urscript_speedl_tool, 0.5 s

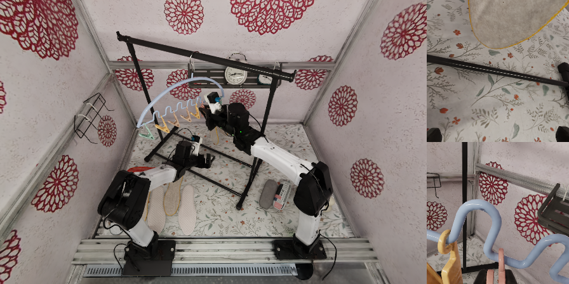R -43 473 572, -72 2 69, 69 -12 72, 15. L -42 737 518, 56 54 62, 83 -36 -44, 93. Camera 865, 0 77 64, 100 0 0

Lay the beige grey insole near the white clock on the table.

speedl(in_tool([0.000, 0.000, 0.000, 0.00, 0.00, 0.00]), a=5) # right
rq_move(237) # right
speedl(in_tool([0.120, -0.013, -0.018, -0.15, 0.64, 0.57]), a=5) # left
rq_move(1) # left
